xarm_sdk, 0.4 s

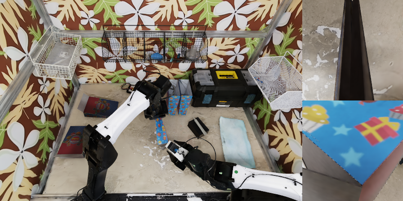R 199 -36 153, 71 55 -44, 70 -61 37, 52. L 328 24 208, 16 -21 -96, 11 -97 23, 26. Camera -107 68 878, 62 -1 -78, -1 -100 0
right.set_servo_cartesian([199.0, -36.0, 152.8, 139.9, -55.0, 83.5])
right.set_gripper_position(466)
left.set_servo_cartesian([328.0, 23.9, 207.6, 166.7, -7.6, 8.3])
left.set_gripper_position(236)

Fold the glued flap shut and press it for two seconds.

right.set_servo_cartesian([215.7, -23.2, 157.5, 138.0, -56.9, 82.2])
right.set_gripper_position(461)
left.set_servo_cartesian([328.4, 23.6, 207.7, 166.6, -7.7, 8.4])
left.set_gripper_position(204)
